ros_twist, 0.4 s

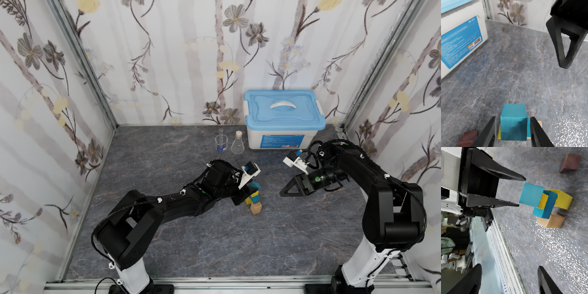R 278 -158 174, -15 84 -52, 45 -41 -79, 58. L 324 -53 144, 37 -80 -47, -91 -42 -1, 37. Camera -124 61 905, 63 0 -77, 0 -100 0

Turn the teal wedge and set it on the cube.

right_twist: {linear: {x: 0.000, y: 0.000, z: 0.000}, angular: {x: 0.00, y: 0.00, z: 0.00}}
right_gripper: {position: 0.058}
left_twist: {linear: {x: 0.000, y: 0.000, z: 0.001}, angular: {x: 0.00, y: 0.00, z: 0.00}}
left_gripper: {position: 0.055}
